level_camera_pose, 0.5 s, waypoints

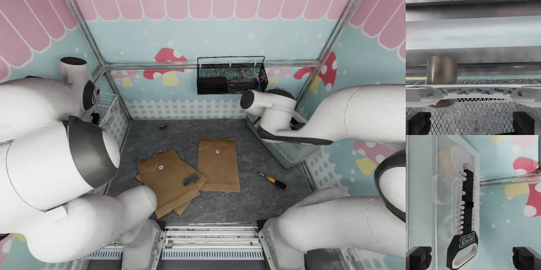R 362 550 581, 73 57 36, 51 -82 25, 77. L -516 533 520, -34 94 -4, 1 5 100, 76. Camera 887, -1 78 63, 100 1 0
R591637395573557536551418525077 L371633380466594496501505600076

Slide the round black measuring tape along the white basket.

R591637395573557536551418525078 L374634378468594492500508600078
